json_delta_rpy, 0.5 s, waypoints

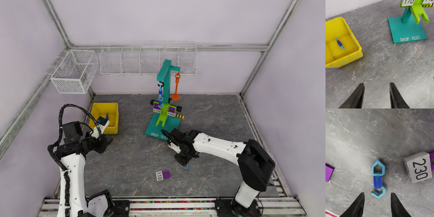R 215 -63 53, 4 3 -100, 70 -71 1, 39. L 267 315 203, 63 -31 -71, -45 -89 0, 40. Camera -102 56 877, 63 -1 -77, -1 -100 1

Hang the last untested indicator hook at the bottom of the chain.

{"right": {"position": {"x": 2.5, "y": 3.3, "z": -37.7}, "rotation": {"roll": -0.6, "pitch": 0.1, "yaw": 0.0}, "grip": 0.43}, "left": {"position": {"x": 0.4, "y": 0.2, "z": 0.3}, "grip": 0.44}}
